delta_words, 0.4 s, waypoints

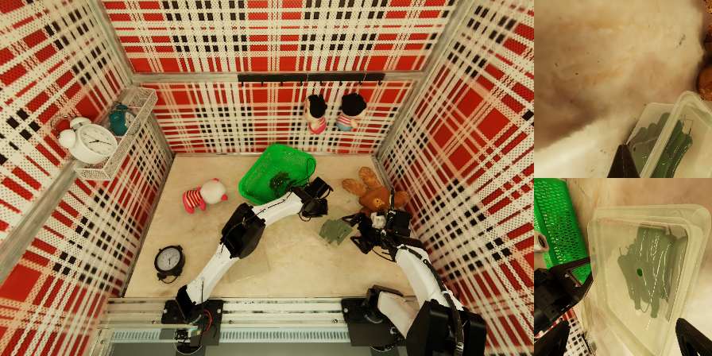R 311 768 370, -49 66 57, 44 75 -49, 94. L 230 822 472, 52 83 20, 85 -48 -19, 0. Camera 871, 0 78 63, 100 1 0

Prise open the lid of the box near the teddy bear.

R left 10 up 2 near 8 tipaway 10 tipright 11 open 1 L right 5 up 1 near 2 tipaway 0
